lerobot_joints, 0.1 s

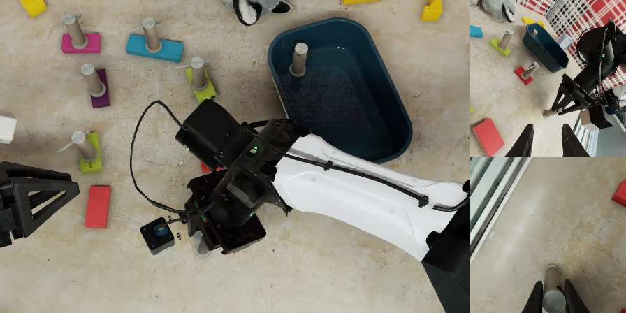R joints 52 109 74 -43 -26 -65, 186 48 59, -23 42 -88, 88 48 0, 20. L joints 18 64 35 -45 71 31, 224 209 167, 37 -87 -33, -59 -49 64, 28. Camera -2 0 853, 36 0 -93, 0 -100 0
{"right_j1.pos": 51.8, "right_j2.pos": 109.4, "right_j3.pos": 73.9, "right_j4.pos": -42.9, "right_j5.pos": -25.7, "right_j6.pos": -64.9, "right_grip.pos": 22, "left_j1.pos": 17.9, "left_j2.pos": 64.1, "left_j3.pos": 34.6, "left_j4.pos": -45.4, "left_j5.pos": 70.5, "left_j6.pos": 31.4, "left_grip.pos": 31}

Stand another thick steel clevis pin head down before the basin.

{"right_j1.pos": 52.0, "right_j2.pos": 109.0, "right_j3.pos": 73.8, "right_j4.pos": -42.8, "right_j5.pos": -25.3, "right_j6.pos": -64.9, "right_grip.pos": 35, "left_j1.pos": 17.9, "left_j2.pos": 64.1, "left_j3.pos": 34.6, "left_j4.pos": -45.4, "left_j5.pos": 70.5, "left_j6.pos": 31.4, "left_grip.pos": 17}
